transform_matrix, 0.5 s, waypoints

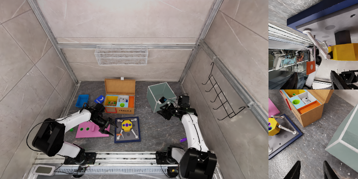R 269 -243 201, 47 60 -65, 79 -62 0, 39. L 153 86 118, -32 -76 -56, 91 -40 3, 56. Camera -131 -48 905, 65 -1 -76, 0 -100 1
right matrix: 0.399 0.788 0.468 0.269 0.511 -0.615 0.600 -0.243 0.761 0.000 -0.648 0.201; gripper: 0.039
left matrix: 0.248 0.914 -0.321 0.153 0.506 -0.405 -0.762 0.086 -0.826 0.027 -0.563 0.118; gripper: 0.056

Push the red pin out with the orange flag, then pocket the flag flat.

right matrix: 0.400 0.787 0.469 0.269 0.510 -0.616 0.600 -0.243 0.762 -0.001 -0.648 0.201; gripper: 0.040
left matrix: 0.213 0.928 -0.307 0.150 0.447 -0.372 -0.813 0.072 -0.869 0.036 -0.494 0.123
